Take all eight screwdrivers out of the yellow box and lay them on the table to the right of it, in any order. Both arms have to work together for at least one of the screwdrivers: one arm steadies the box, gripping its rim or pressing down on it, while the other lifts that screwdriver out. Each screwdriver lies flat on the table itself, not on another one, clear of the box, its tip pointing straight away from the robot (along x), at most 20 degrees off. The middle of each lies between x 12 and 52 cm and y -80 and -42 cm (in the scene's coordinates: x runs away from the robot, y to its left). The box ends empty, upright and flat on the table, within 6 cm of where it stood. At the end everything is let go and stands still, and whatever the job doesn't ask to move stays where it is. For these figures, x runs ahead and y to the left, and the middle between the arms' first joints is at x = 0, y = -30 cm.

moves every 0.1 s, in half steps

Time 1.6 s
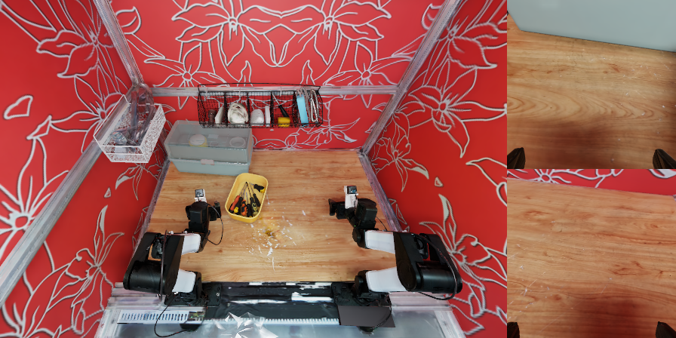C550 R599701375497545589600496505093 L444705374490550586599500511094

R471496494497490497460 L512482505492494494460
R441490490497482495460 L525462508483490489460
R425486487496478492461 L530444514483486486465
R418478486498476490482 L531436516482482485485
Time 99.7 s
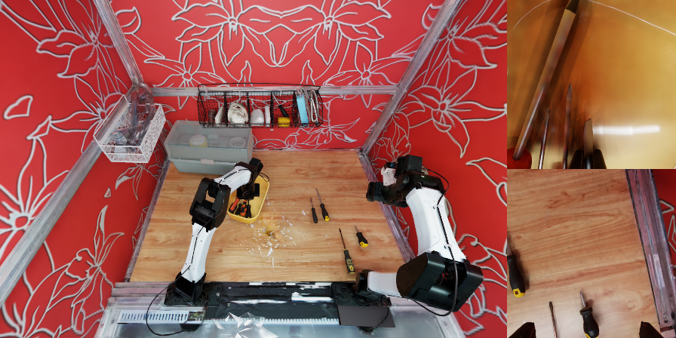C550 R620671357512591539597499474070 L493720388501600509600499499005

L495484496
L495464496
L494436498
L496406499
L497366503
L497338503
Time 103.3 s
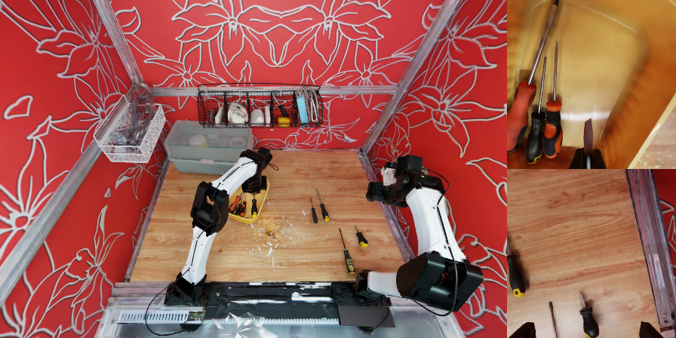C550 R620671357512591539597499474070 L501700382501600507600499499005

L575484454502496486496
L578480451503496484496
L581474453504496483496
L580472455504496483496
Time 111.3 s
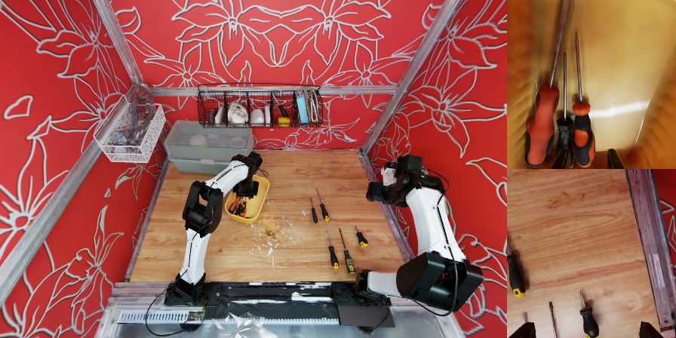C550 R620671357512591539597499474070 L491705381499600505599501483026

L488478505
L487476503
L487476503
L490478502
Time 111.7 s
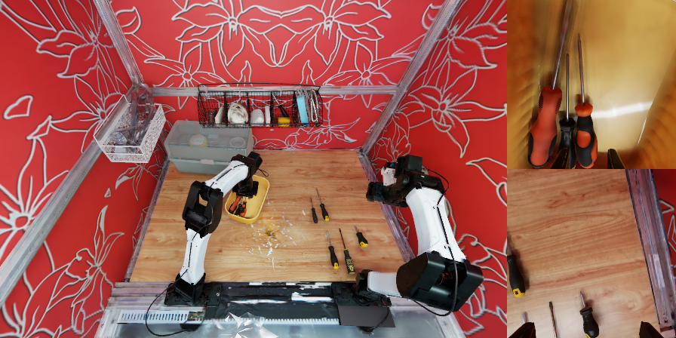C550 R620671357512591539597499474070 L490704381499600505598502483026

L492478501
L496482499
L497490497
L498498496
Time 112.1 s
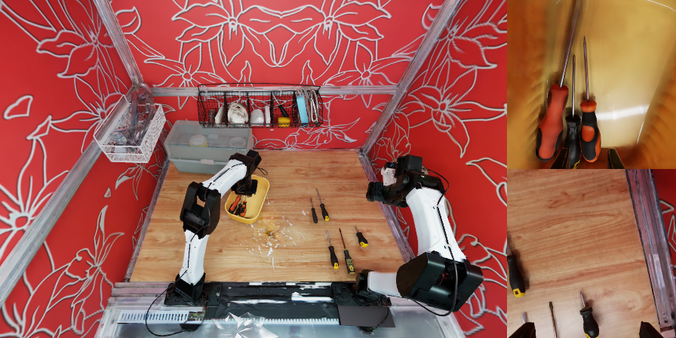C550 R620671357512591539597499474070 L489702381499600507598503483026

hold
hold
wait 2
L497532503498504499500
L496562505498506499500
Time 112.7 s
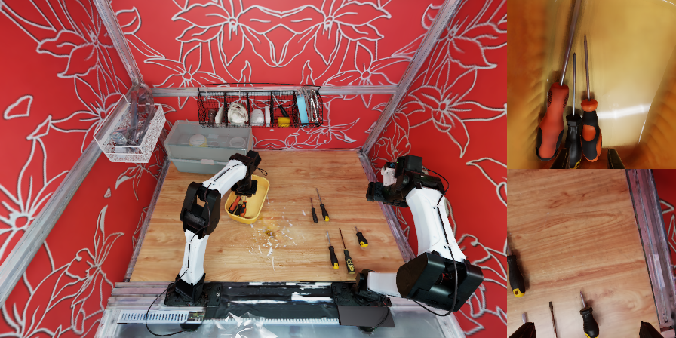C550 R620671357512591539597499474070 L488703381498600506598503482026

L498584506
L505592509
L511580515
L512574513
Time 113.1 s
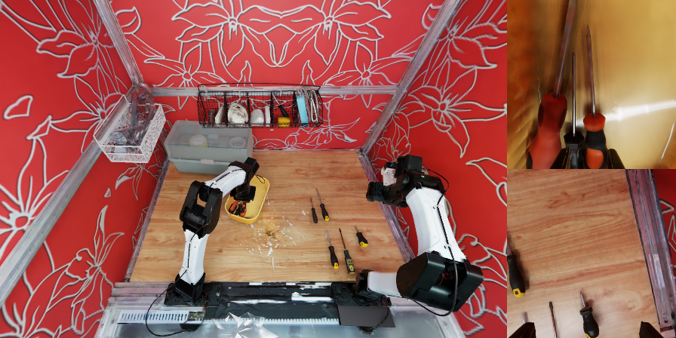C550 R620671357512591539597499474070 L487713380498600507598503481026

L511564512
L509560508
L508552506
L506548502
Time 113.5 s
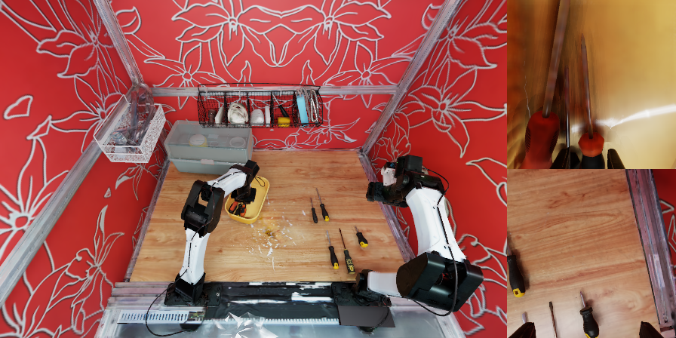C550 R620671357512591539597499474070 L488717381499600509598503480026

L504542501
L504540498
L504538498494500500474
L503538497493500499474
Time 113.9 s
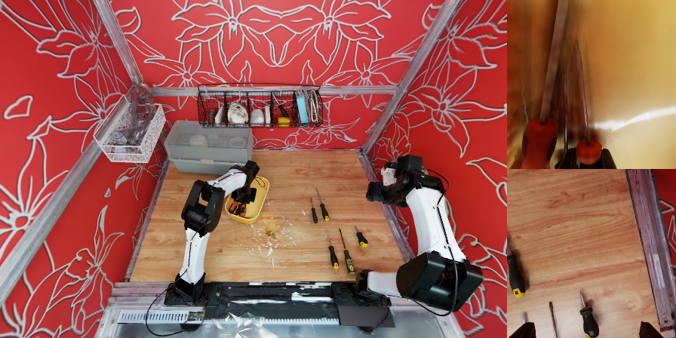C550 R620671357512591539597499474070 L488717382500600509598502480017

L503538497493500499484
L504536495493500499484
L504536495494500500484
L503510497494500500490
L503482497494500500490
L504454495494500500490
L504426495
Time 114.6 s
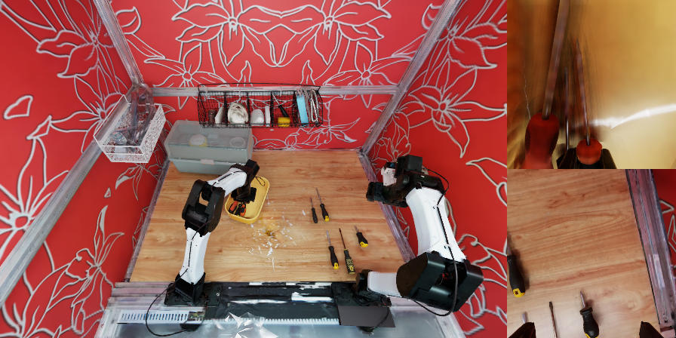C550 R620671357512591539597499474070 L488715382499600507598503480016

L504388498
L504362495
L502388491
L497424485
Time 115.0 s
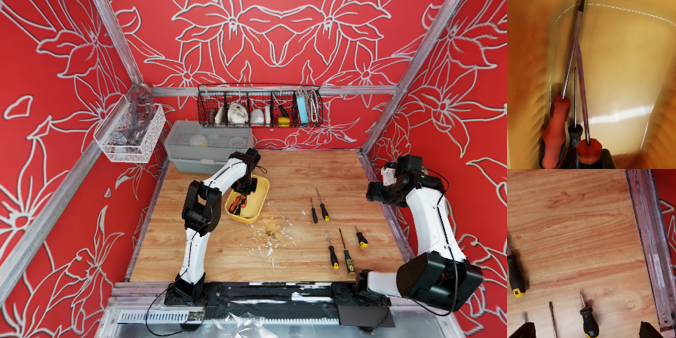C550 R620671357512591539597499474070 L489702384499600508598502481016

L495458478
L499468483
L502468491
L504468495
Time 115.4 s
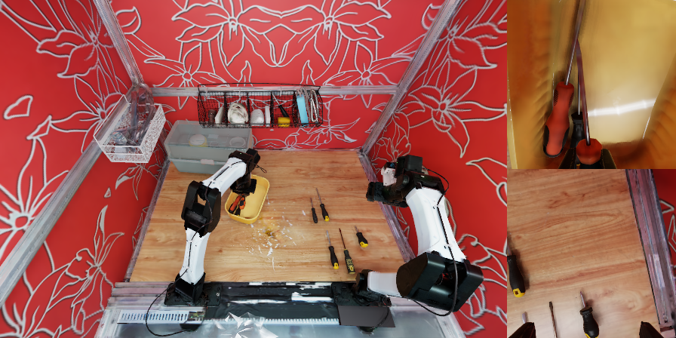C550 R620671357512591539597499474070 L488701381497600504598504481016

L506468500504500495490
L506470502505500494490
L506480505
L504494501
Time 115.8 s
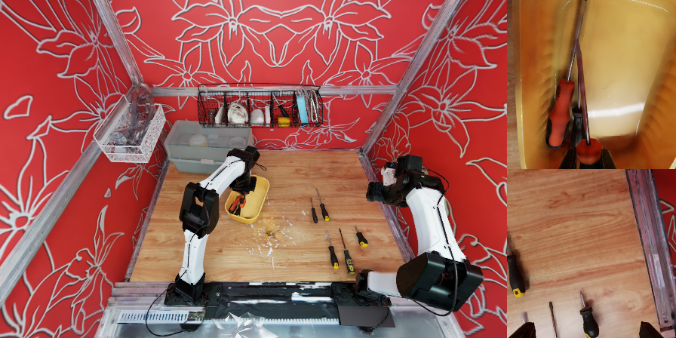C550 R620671357512591539597499474070 L488697382499600507598502481016

hold
L500504500
L500504500
L500504500
L500504500
L499504502
L500504500
L500504500
L500504500
L499504502
L500504500
L500504500
L500504500
L500504500
L500504500
L523504482
L546504463
L554504457
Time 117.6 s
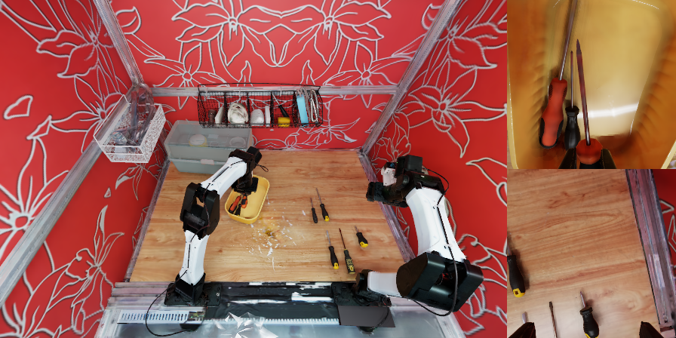C550 R620671357512591539597499474070 L492697380500600506598502480016

L566500446498496499490
L565494447501492496490
L559492448501490496490
L561488446501490496490
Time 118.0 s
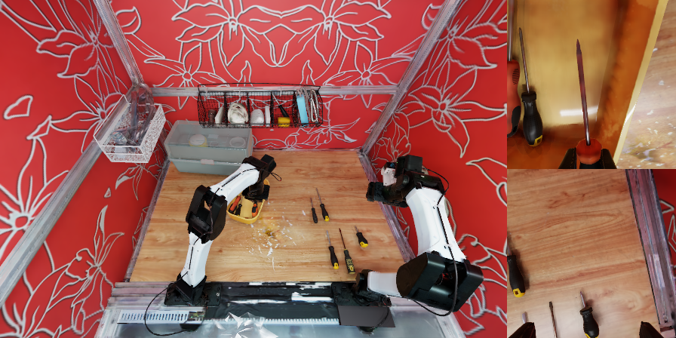C550 R620671357512591539597499474070 L503699371500600505598501479016

L566486446502490494490
L564486449502488494490
L565488447502488494490
L563488446501488496490
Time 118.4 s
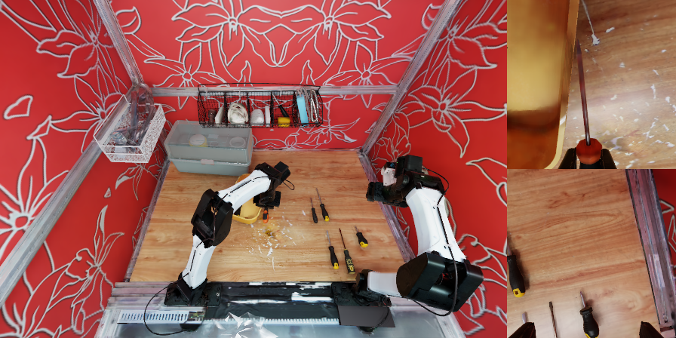C550 R620671357512591539597499474070 L514699363501600505598500481016

L561488449501488496490
L565488450501490496490
L570488451501488496490
L567492452500490497490
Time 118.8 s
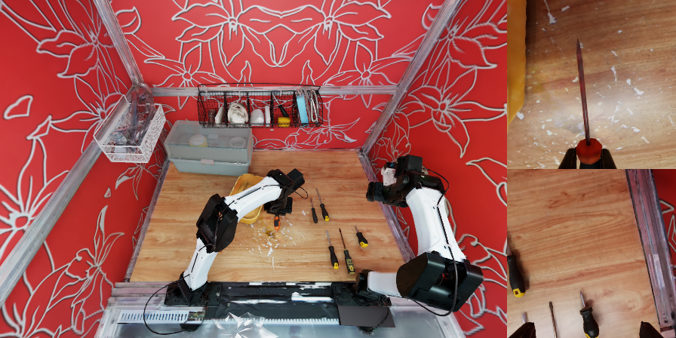C550 R620671357512591539597499474070 L524697355504600507598497482016

L565504447497490500490
L562514445496488502490
L558518450495488503490
L559514448496488505490
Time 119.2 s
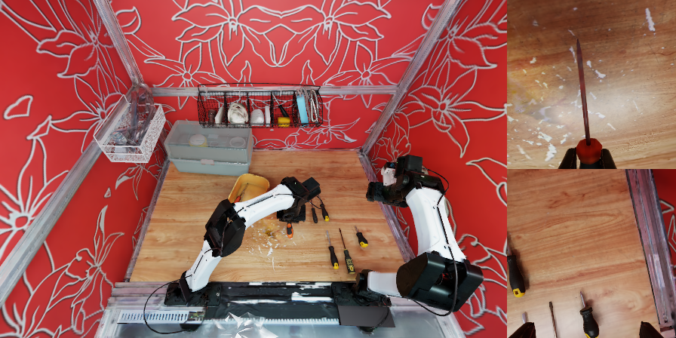C550 R620671357512591539597499474070 L537696346507599508599494484016

L562512448497490503490
L558512450497490503490
L558516447496490505490
L557516448498490506490
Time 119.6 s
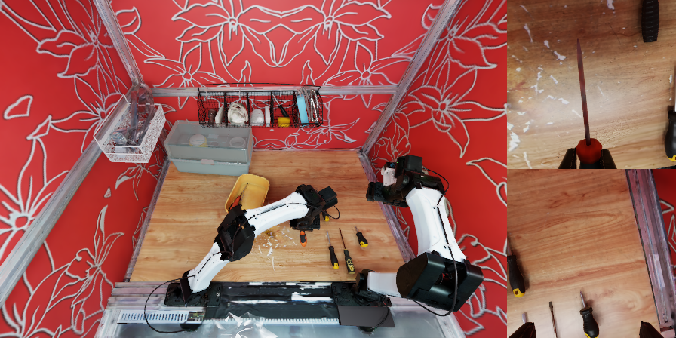C550 R620671357512591539597499474070 L547695339509599508599492485016

L554518451498490506490
L551526449496490507490
L551534449496490507490
L547540453498490509490
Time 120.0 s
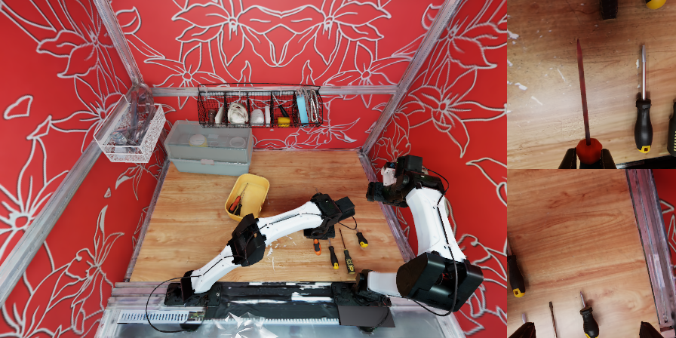C550 R620671357512591539597499474070 L559696331512599507599489487016

L539560460498490509490
L531576466498490509490
L523580475499490507490
L520588488500492506490
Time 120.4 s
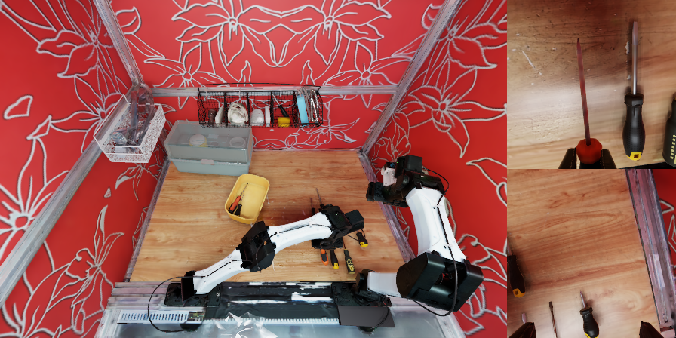C550 R620671357512591539597499474070 L566704324510599506599490490016

L514596499502492504490
L506590502502494504490
L503580503502496504490
L505558504
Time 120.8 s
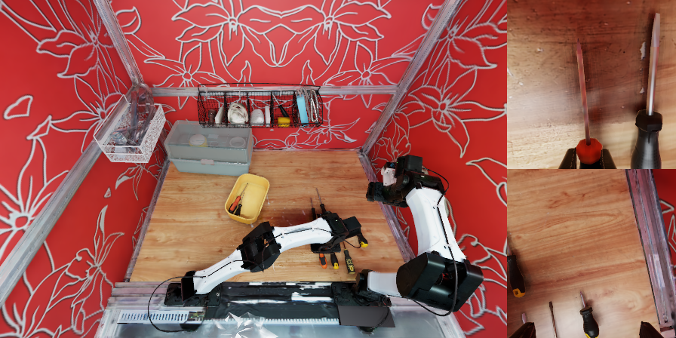C550 R620671357512591539597499474070 L567714323509599506599491492016

L505544504
L499540502
L494540500502498507490
L493538499501498508517
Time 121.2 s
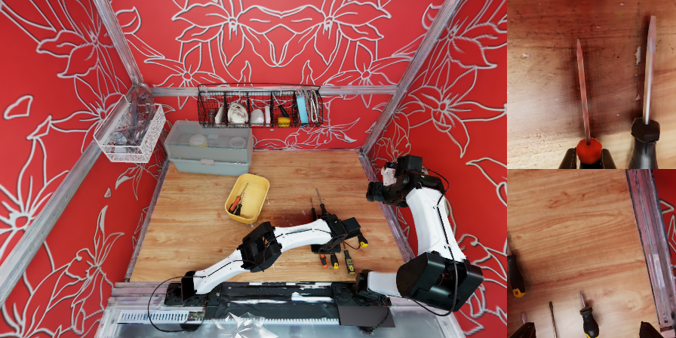C550 R620671357512591539597499474070 L568716324512599506599489492017

L493532499501498508517
L490532499501498508515
L491530498502498507500
L490528499502498507500
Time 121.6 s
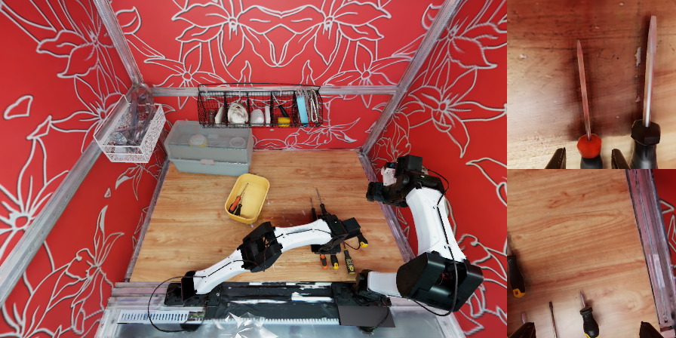C550 R620671357512591539597499474070 L568717324512599506599489492032

L490528499501498508500
L488488498501498508500
L488448498502498507500
L476404506502500504500
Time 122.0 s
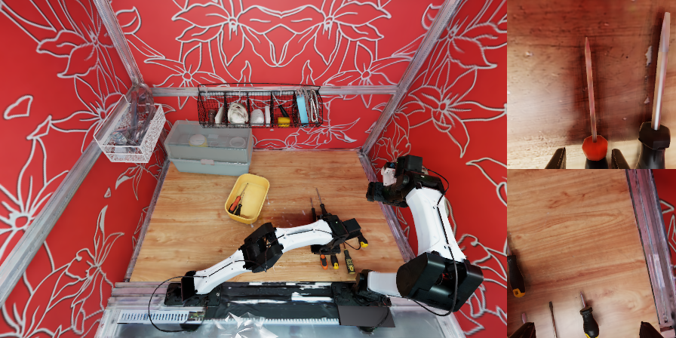C550 R620671357512591539597499474070 L568716324509599506599491493032

L460378513502502504500
L430400525499504510500
L412410533499508510500
L410418542499508507500
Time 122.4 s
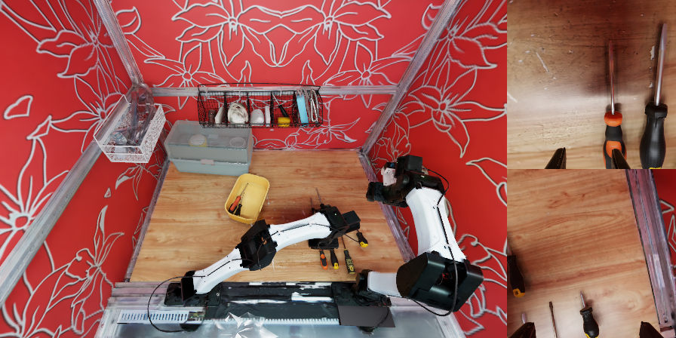C550 R620671357512591539597499474070 L560706326504600505600496492032

L409432546499510504500
L415446546500512503500
L420460540500512503500
L426462542500512500500
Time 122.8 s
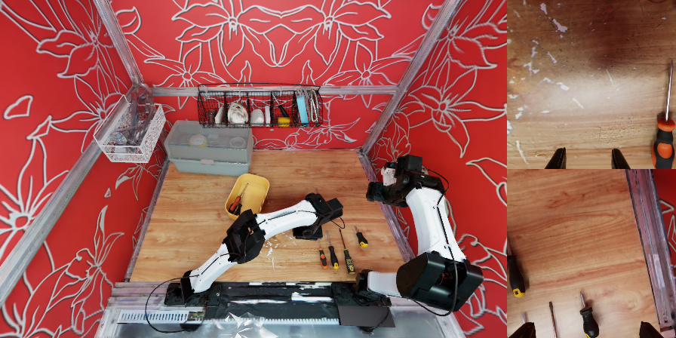C550 R620671357512591539597499474070 L546702333497600503599503490032

L429462545501514498500
L429460545501514498500
L426460545501514498500
L423462545501514498500
